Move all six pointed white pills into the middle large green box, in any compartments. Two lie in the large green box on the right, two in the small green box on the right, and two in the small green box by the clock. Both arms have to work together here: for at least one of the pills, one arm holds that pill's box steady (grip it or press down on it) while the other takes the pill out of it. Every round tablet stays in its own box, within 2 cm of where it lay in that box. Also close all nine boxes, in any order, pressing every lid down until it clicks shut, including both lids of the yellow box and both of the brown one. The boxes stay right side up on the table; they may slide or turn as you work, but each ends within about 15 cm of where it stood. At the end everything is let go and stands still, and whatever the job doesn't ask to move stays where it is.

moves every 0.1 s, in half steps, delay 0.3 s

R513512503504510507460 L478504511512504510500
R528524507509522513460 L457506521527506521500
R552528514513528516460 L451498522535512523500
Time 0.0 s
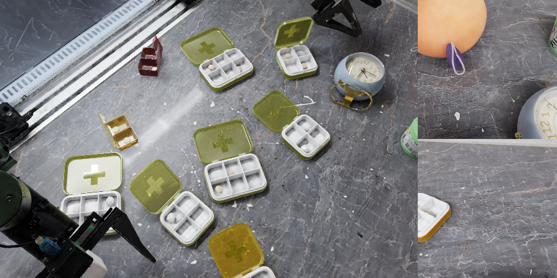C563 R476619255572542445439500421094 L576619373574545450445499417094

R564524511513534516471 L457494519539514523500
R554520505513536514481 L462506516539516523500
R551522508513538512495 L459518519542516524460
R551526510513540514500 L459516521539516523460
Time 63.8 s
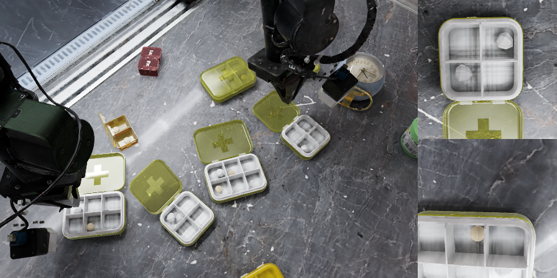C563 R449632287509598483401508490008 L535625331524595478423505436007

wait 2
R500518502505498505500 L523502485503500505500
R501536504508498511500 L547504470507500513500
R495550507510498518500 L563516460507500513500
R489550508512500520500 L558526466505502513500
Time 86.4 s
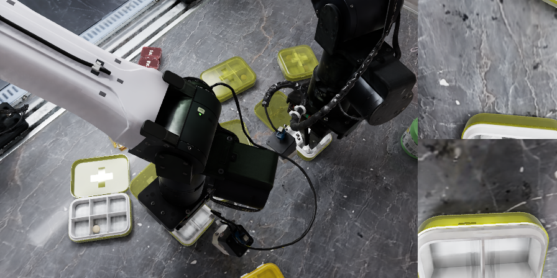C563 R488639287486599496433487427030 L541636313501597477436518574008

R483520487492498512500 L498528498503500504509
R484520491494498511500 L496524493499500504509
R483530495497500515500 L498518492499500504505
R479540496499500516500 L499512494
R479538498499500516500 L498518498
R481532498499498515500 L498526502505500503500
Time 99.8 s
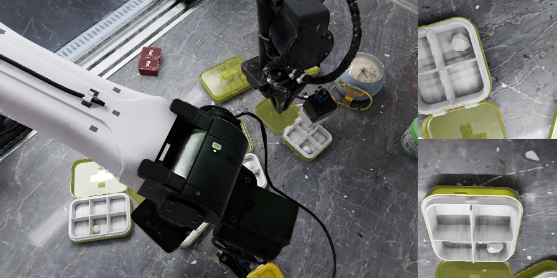C563 R486629284478596516435498424005 L532627327520595478412508454007

R502496500 L523488512491470498500
R502496500 L518488509493480495500
R502496500 L517488505495488495500
R502496500 L515490505497490495500
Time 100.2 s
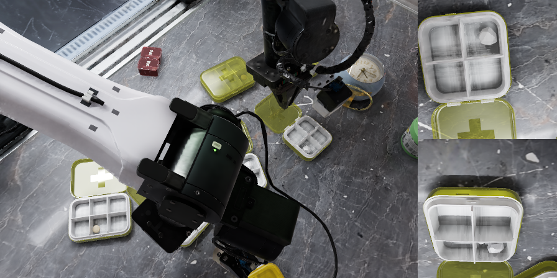C563 R487629284479597515435498424005 L534627329521595479420504440007

L515490505497492495500
L515490505496494493500
L513490503497496495500
L509494502497496496500
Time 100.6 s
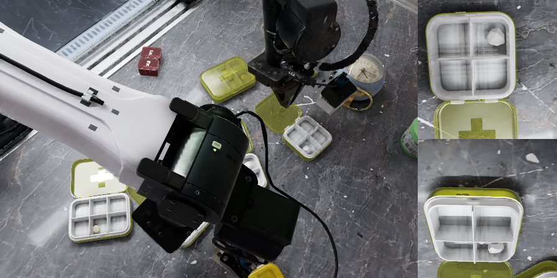C563 R487629284479597515435498424005 L535627330522595479422504437007

L506498499
hold
hold
hold
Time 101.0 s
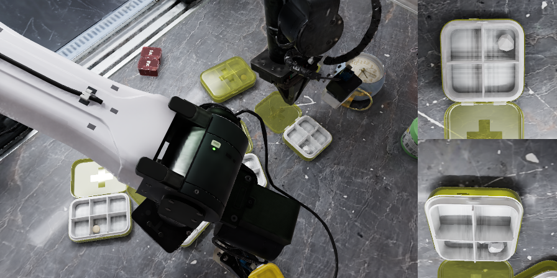C563 R487629284479597515435498424005 L536625330524594478424504435007

hold
R509502496488502490526 L500506488505504515500
R519504492476502481526 L501508473509506533500
R514506499469502480514 L512508451511508543500
R513508503470504482500 L511514447511512545500
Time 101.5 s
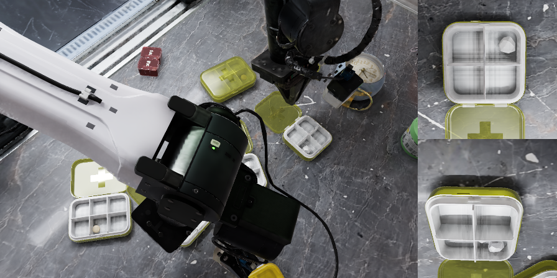C563 R488628284481597515435498424017 L537625330524595478424504435007

R511514502473504487500 L502518459511514543500
R507518496480506492500 L488518480512514536500
R505524493485506495500 L483520485510514529500
R501526496487504498500 L483522487509512523500
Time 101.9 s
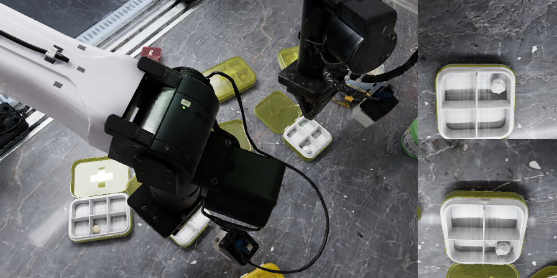C563 R489627286491600503434496425031 L544625320510597479425493434007

R498526498490504500500 L489524484506512519500
R496524503492502502500 L491524487506510517500
R496520503492502502500 L494522489505508515500
R494518501492502502500 L493520487505508513500
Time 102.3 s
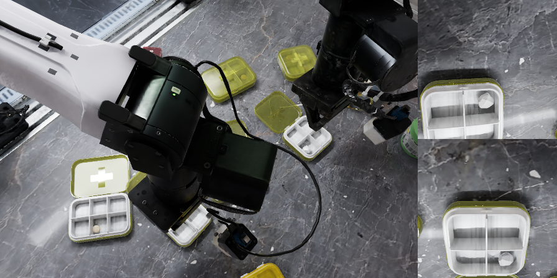C563 R490629286494600498433495426031 L545626317501598480424488436007

R494518501492502502500 L493520487504508511500
R492520502492502502500 L493522487504508511500
R494518499494502501500 L492522491504506511500
R494516499495502503500 L489518496504506511500
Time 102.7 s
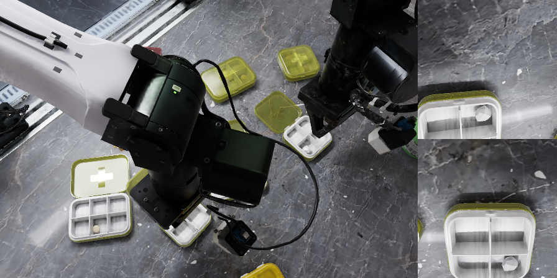C563 R490630286495600497432494427031 L546627314498598480424486437007

R495514497495500503500 L487516498504506511500
R493514497495500503500 L485514499504506509500
R494514499 L487514498504506509500
R494514499 L486516501504506509500
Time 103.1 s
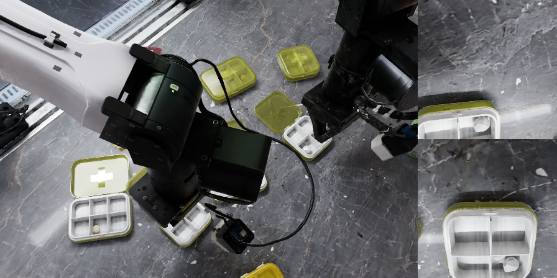C563 R490630287495600496432494427031 L547628314497598481424485437007

R494510499 L488514500504506507500
R498506498 L490510502501504506500
R498504498 L496502499
R498504498
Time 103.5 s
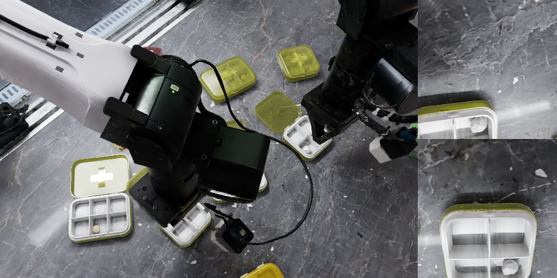C563 R489631287494600495433492427031 L546630313494598482423484438007

hold
hold
hold
hold
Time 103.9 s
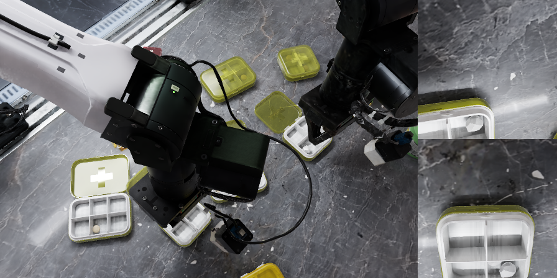C563 R489632286494600494432491427031 L545630313492598482423483439007

R495518503503500505500 L502518502504498501500
R491534504504500511500 L502536502507498503500
R487550505506500517500 L499550506511500504500
R483562506506500521500 L498554511511500504500
R483562506506500521500 L498542509509500502500
R485550505506500517500 L497530507507500503500
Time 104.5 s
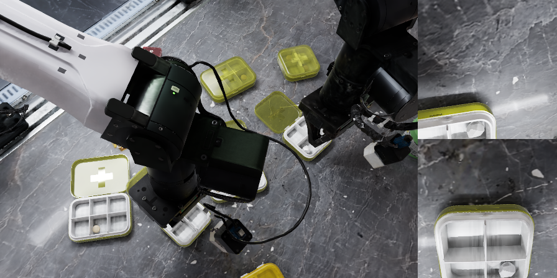C563 R488633286492600494432490427031 L545634314491598485423483438007

R489532504504500511500 L499518504
R493520504504500507500 L500512502
R493516504502500508500 L500504500
R493516504501500506500
